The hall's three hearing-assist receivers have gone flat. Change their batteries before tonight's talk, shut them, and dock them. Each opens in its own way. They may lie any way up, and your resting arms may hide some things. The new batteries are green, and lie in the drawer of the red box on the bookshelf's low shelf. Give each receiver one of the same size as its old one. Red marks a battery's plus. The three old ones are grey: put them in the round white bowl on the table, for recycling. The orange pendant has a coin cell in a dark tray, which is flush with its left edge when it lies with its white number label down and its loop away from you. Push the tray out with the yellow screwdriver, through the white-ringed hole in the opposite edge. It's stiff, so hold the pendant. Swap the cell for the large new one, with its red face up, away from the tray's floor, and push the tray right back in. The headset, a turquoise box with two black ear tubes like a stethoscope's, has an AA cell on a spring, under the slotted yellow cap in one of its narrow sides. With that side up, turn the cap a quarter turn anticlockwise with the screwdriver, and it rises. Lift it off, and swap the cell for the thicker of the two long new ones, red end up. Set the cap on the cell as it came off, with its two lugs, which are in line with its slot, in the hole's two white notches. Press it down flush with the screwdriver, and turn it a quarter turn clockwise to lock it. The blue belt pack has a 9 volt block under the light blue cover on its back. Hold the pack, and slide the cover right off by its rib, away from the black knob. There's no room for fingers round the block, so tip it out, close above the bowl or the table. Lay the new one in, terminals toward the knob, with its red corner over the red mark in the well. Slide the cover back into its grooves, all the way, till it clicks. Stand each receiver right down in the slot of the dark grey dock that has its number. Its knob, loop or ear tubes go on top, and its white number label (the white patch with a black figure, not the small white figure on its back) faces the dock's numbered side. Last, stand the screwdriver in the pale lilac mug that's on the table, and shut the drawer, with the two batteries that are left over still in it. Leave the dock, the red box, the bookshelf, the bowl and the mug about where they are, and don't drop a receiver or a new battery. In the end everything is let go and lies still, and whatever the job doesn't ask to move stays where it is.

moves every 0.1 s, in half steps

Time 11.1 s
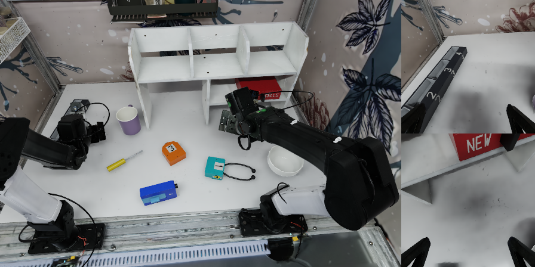C550 R531648386508574567596512476100 L385657398468538587595515528099

R519494515508494496460 L525488489494498492500
R539486528516490495460 L551476479489494483500
R552480539525486491460 L568462472487490477500
R548470547531478490471 L570452472485486473500
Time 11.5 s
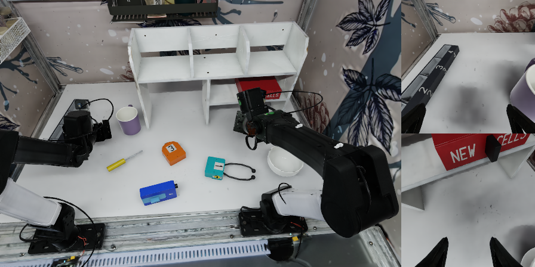C550 R538648388509571570596511476052 L393654396472542586596510526099

R539464554535472488480 L560466461479480473500
R535462554535470488494 L553482453473478475500
R533460556535468488500 L551486447471478474500
R531456558537466488500 L551484447471476476500
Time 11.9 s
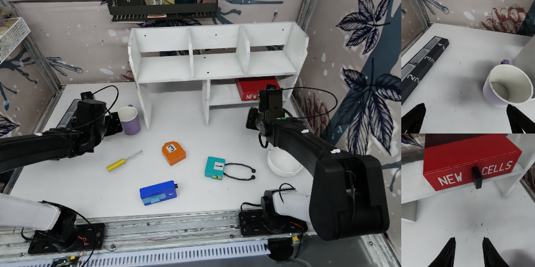C550 R549645395506561579599509486033 L407647392476554581595497530099

R529456556537468488500 L547478448473478477500
R531458558539466486500 L553486451475478481500
R533460558539464486500 L555498451475478485500
R529460554537466486500 L550508457477478489500
